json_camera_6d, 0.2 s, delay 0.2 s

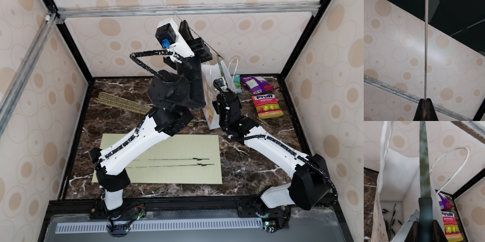R 185 -117 896, 15 -66 73, 90 -23 -38, 17. L 7 -227 527, -9 -98 19, 89 -17 -43, 1. Camera 985, 0 -53 -85
{"right": {"position": [0.185, -0.117, 0.896], "rotation": [-0.420, -0.714, -0.560, 0.895, -0.225, -0.384], "gripper": 0.017}, "left": {"position": [0.007, -0.227, 0.527], "rotation": [-0.454, -0.126, -0.882, 0.886, -0.168, -0.432], "gripper": 0.001}}

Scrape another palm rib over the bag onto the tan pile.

{"right": {"position": [0.170, -0.116, 0.869], "rotation": [-0.441, -0.712, -0.546, 0.887, -0.254, -0.385], "gripper": 0.000}, "left": {"position": [0.037, -0.224, 0.574], "rotation": [-0.409, -0.165, -0.897, 0.909, -0.166, -0.383], "gripper": 0.000}}
